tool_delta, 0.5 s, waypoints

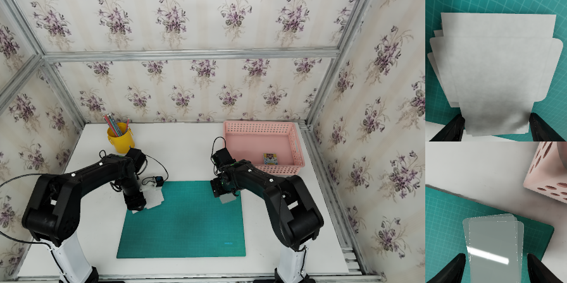R 46 847 469, -9 95 30, 95 0 30, 67. L -296 859 423, 0 100 -1, 40 -1 -91, 68. Camera 881, 0 76 64, 100 0 0

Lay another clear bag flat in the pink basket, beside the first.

R500500500500500500488 L500500500500500500497
